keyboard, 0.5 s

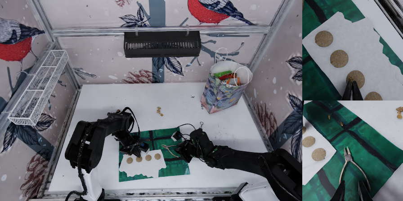R 126 837 375, -58 70 42, 58 0 81, 22. L -73 856 350, 46 82 -34, -51 -7 -86, 4. Camera 886, -1 77 64, 100 1 0

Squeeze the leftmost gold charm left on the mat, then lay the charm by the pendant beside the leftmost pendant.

R> x1 L> a1 x3
